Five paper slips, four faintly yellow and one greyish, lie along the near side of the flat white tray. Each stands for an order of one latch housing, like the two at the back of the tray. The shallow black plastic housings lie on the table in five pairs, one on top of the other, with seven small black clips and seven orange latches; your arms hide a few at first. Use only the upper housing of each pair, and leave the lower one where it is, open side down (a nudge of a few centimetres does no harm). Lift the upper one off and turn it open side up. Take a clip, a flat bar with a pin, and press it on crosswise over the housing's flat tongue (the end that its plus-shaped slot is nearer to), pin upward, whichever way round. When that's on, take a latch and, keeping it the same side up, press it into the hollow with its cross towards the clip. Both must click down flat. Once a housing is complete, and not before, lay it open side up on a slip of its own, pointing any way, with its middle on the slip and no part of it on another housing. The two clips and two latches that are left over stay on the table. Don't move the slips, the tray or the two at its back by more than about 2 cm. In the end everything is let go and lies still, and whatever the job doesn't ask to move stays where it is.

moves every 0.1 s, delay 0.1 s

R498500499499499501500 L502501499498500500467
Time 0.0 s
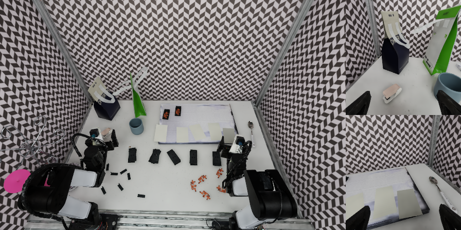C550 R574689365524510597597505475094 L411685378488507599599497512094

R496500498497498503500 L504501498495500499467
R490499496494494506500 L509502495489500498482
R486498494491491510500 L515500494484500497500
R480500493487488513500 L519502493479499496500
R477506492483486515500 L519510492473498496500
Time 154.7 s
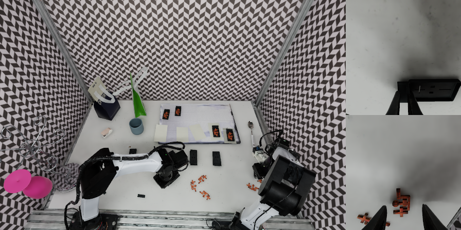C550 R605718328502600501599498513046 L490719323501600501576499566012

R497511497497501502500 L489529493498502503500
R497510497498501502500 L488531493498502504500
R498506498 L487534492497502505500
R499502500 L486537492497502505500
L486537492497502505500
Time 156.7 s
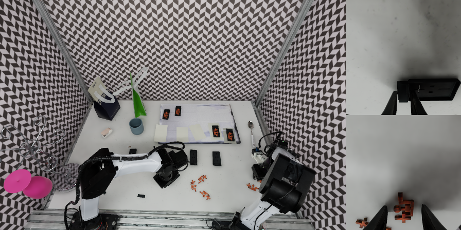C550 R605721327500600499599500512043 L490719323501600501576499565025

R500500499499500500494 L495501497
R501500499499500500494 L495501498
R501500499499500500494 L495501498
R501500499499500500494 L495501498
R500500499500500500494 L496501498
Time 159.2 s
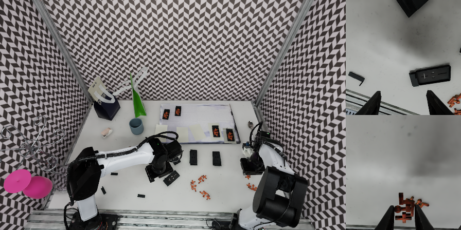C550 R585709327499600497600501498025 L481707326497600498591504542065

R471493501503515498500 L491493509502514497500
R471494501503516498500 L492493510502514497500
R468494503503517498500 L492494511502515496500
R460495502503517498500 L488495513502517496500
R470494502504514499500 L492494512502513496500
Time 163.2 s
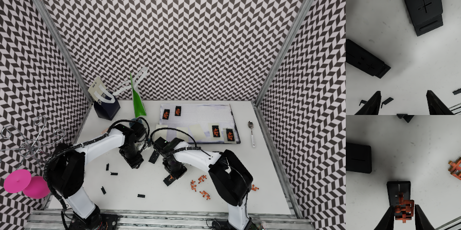C550 R500712330500600497565498424025 L448709345497600495566499425065

R499497503 L501494509505499497500
R501499501 L501494509505499497500
L502494508504499498500
L502497506
L501499503
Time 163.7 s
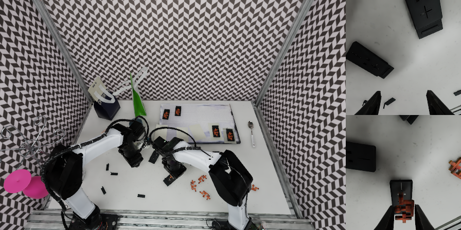C550 R499711330501600499565499424025 L448708347499600498566500425065

L501499503
L501499502
hold
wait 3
R498502499
R496505498
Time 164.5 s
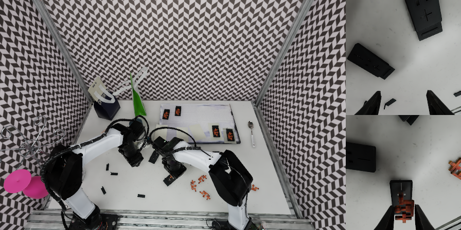C550 R499711330501600499565499424025 L449707347499600499566500425065

R493509497500501501500
R492512497
R493512497
R496512498
R499513498
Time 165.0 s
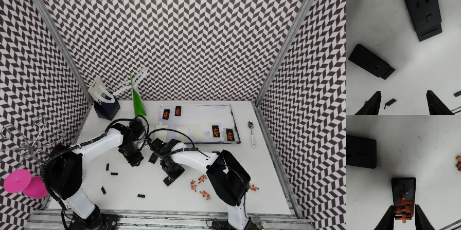C550 R497713330500600500565499424025 L449707347499600500566500425065

R500512498
R501513498
R501513498
R501512498
R501512498
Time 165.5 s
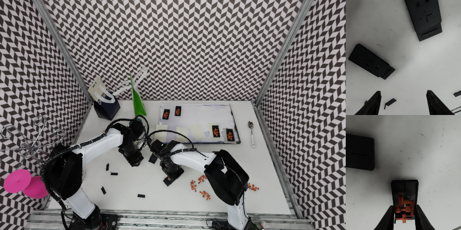C550 R497716330500600500565500424025 L449707347499600499566500425065

R501509498
R501508498
R501506497
R502506497
R502506497
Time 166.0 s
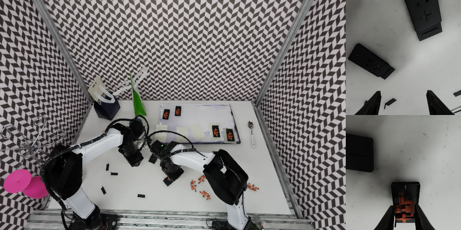C550 R496717330500600500564500424025 L449707347499600499566500425065

R502506497
R501505498
R500503499
R500502499
hold
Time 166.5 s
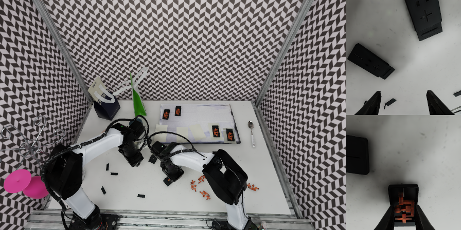C550 R497718329501600500564499424025 L449707347499600499566500425065

hold
hold
hold
R499499499500501500514
R499499499500501500509
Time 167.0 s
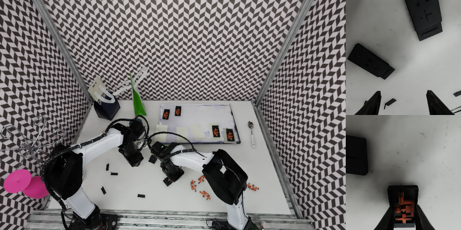C550 R497719329501600499564499424028 L449707347499600499566500425065

R500499500500500500505
hold
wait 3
R500495500
R500492500
R501482501
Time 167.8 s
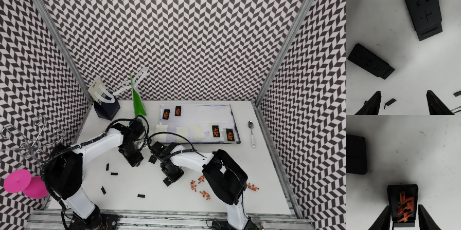C550 R497719329501600499564499423035 L449707347499600499566500425065

R501473502
R499470503
R500472503
R501477501502499501474
R501482501502499502474
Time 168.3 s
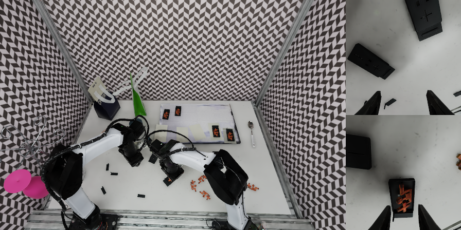C550 R497714329502600498564497423029 L449707347499600499566500425065

R500485502502499502487
R499486503503499502500
R499486503503499503500
R498486504503499503500
R498490504503499502500
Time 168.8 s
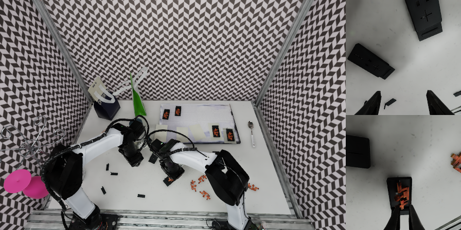C550 R498713328502600498564497423009 L449707347499600499566500425065

R499498503
R500509502
R501516502
R501521501
R502524501
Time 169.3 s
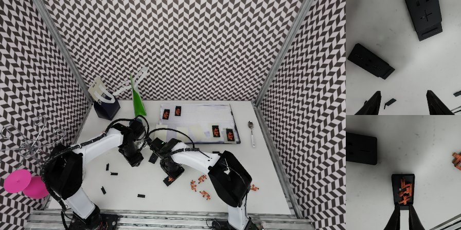C550 R497711329500600500565500424009 L449707347499600499566500425065

R501523501
R500522502
R502524501
R504526499
R506529497498500497500
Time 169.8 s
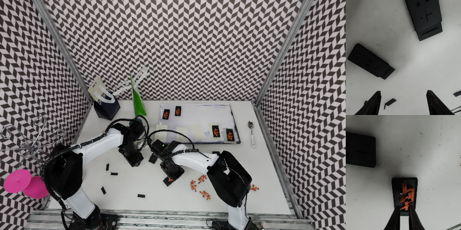C550 R497715329498600501565502424009 L449707347499600499566500425065

R506529497498500497500
R506528497
R506527497
R506527497
R507529496
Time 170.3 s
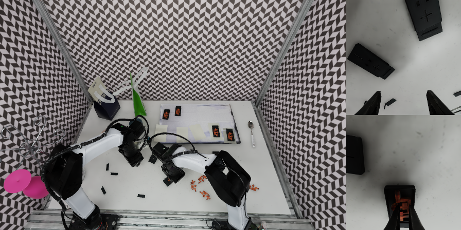C550 R498719328499600501565502424009 L449707347499600499566500425065

R508529495
R510531494498500497500
R510533493498500497500
R511536493497500496500
R511538492496500495500
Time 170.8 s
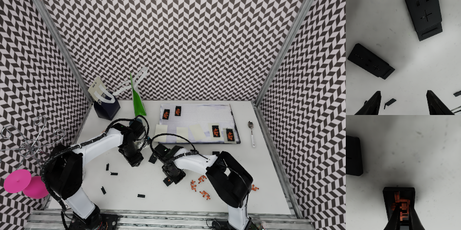C550 R498720328496600503565505424009 L449707347499600499566500425065

R512540491496500494500
R512540491495500494500
R512540492495500494500
R512540492495500494500
R512540491495500494500
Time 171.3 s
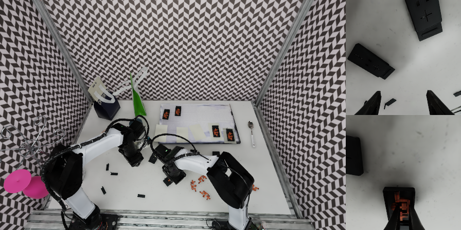C550 R498720328495600504565506424009 L449707347499600499566500425065

R512540491495500494500
R512540491495500494500
R512540492495500493500
R512540492495500493500
R510529493495500493500
R508519494495501493500
R507509495495501493500
R504499497495500494500
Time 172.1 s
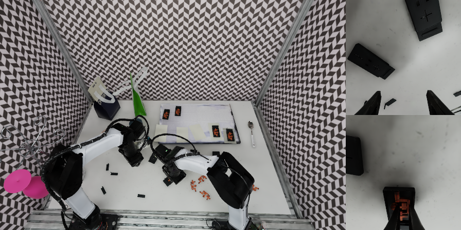C550 R498720328496600504565506424009 L449707347499600499566500425065

R504496497496501495500
R504495497497501496500
R505490497497500496500
R504482497498500497500
R505474500499499498500 L504500499501500499495
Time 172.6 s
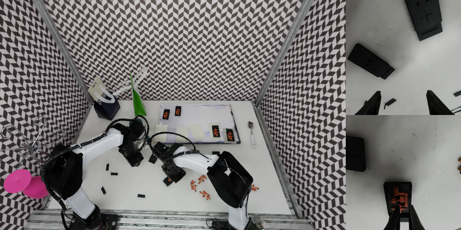C550 R498716328499600500565501424009 L449707347499600499566500425065

R509470502499498498500 L508500497501500499495
R519476504499494498500 L519501493502500498500
R527484508499491498500 L530502490504501496500
R535495511499488498540 L540502486505501495500
R538502512499486498540 L543503485505499494500
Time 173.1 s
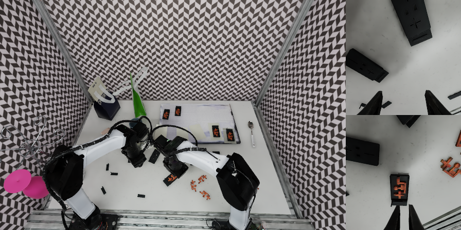C550 R502706330499600501569502428018 L454708346500600501565501424061

R538507510498484498533 L542503485505498494500
R537508511498482498513 L542504485505497494500
R536508512499481499507 L542505485505497494500
R536507513499480499500 L543506485504497494500
R527506510500483500500 L533506489503497495500
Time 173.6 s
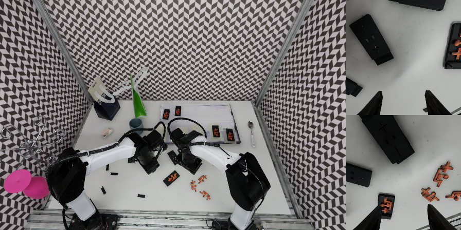C550 R517706335501600499580499440061 L471708338507599507564501423061

R528506512501482501500 L534505491504497495500
R532507513501481501500 L538502492505497494500
R536507516501480501500 L544501491506498493500
R539507519501480501500 L543500492506498493500
R538508519501478501500 L537499495506498494500
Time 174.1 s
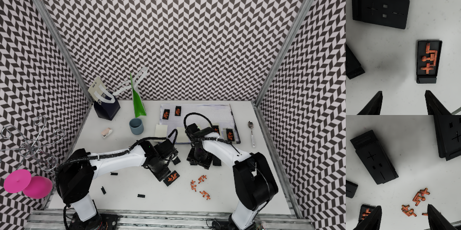C550 R531707340501600499590499456061 L485710332512599510564500423061

R536508517500478501500 L531499497506497494500
R534508516500478501500 L524499499505498495500
R530509514500479501500 L519499500504498496500
R525510513500482501500 L515499502503499497500
R518510512500485501500 L513498502503499497500
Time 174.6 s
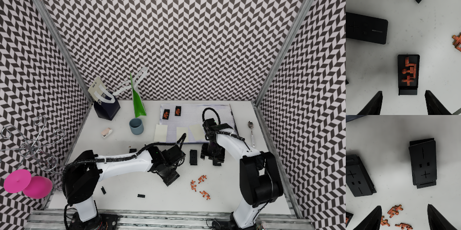C550 R546707345501600499597499476061 L493710329516598514565500424061

R514510511500488501500 L510499501503500498500
R511510511499490501500 L508499501503500498500
R510510511499492501500 L507499501
R509509511500493501500 L506499502
R508509509500494501500 L506499502
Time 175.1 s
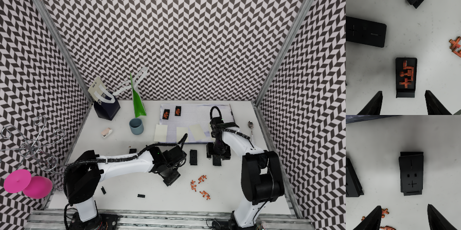C550 R553708347501600500599499489061 L494710329517598515566500425061

R506509508500495501500 L506499501
R506509509500496501500 L505499501
R507509510500496501500 L503500501
R506509510500497501500
R503509509
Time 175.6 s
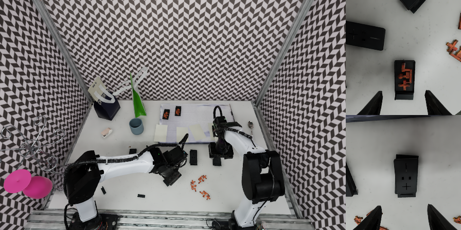C550 R555708348501600500600499494061 L496710330518597516566501425061

R501509507
R500509507
R500509507
R500509507
R500508505
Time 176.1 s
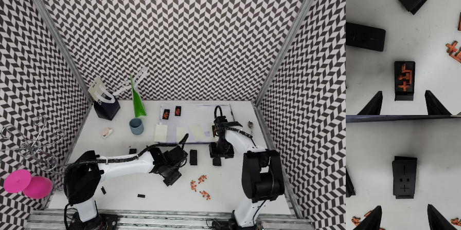C550 R556709349501600499600499496061 L496710330518597517566501425061

R500504504
R500501502
hold
hold
hold
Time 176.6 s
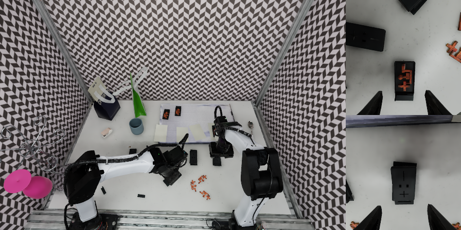C550 R556710350501600500600499496061 L496710330518597517566501425061

hold
R500503499 L501504500
R500507499 L502508501
R500512498 L503515502499501500500
R500516497 L504517502
R501518495 L503518502
R501514494 L501513500
R501513495 L500511500
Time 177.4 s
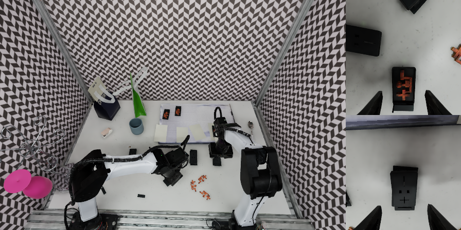C550 R556713351501600501600500496061 L497715330518597516566501425061

R500512495 L500510499
R500513494 L499511499
R500513493 L498513498
R500513494 L498513498
R500512494 L498511499
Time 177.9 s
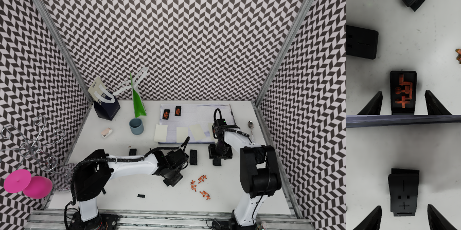C550 R556716351500600501600500496061 L498718331518597517566501425061

R500512494 L498509499
R500510493 L498507499
R500508493 L499505498
R500506493 L498505498
R500506493 L497505498
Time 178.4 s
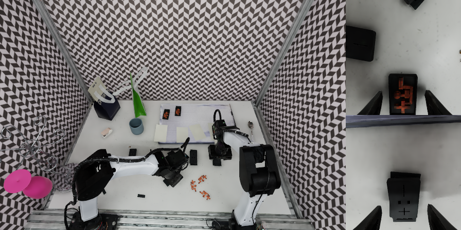C550 R556718351500600501600500496061 L498719331519597517566501425061

R501506493497500499500 L497505498
R500505493 L497504498
R500503496 L499502499
R500501497
hold
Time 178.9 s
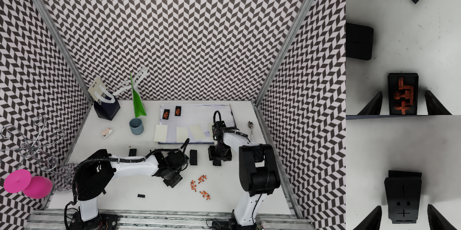C550 R557719350501600500600499496061 L498720330518597516565501424061

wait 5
L500500499500500500495
L500500499500500500495
L500500500500500500494
L500500500500500500494
L500500500500500500494
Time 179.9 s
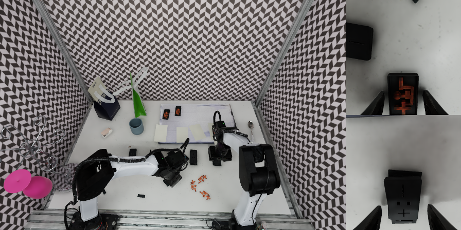C550 R557719350501600499600499496061 L497721330518597516565500424053

L500500500500500500494
L500499500500500500494
L500500500500500500494
L500499500500500500494
L500500500500500500494
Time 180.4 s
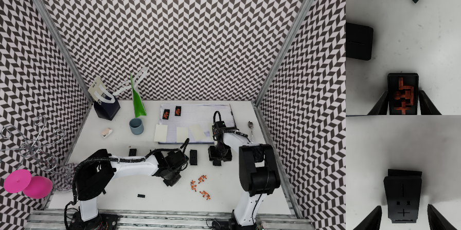C550 R557719350501600499600499496061 L497721330518597516565500424042

L500500500500500500494
L500500500500500500494
L500500500500500500495
L500500500500500500495
L500496500500500500507
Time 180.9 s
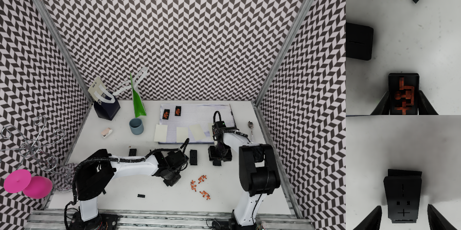C550 R557719350501600499600499496061 L497721330518597516565500424038

L500492500
L500480500
L500469500
L500457503
L502447507502498498500
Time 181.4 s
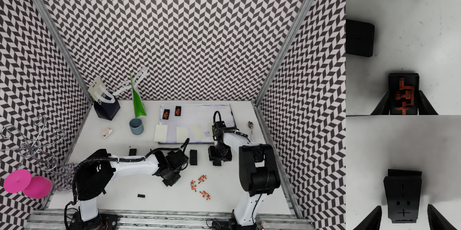C550 R557719350501600499600499496061 L497719330516598515565501424038

L499449517502495497500
L495456525502491498500
L489472535501487499500
L487482539501485500500
L489490534500486500500
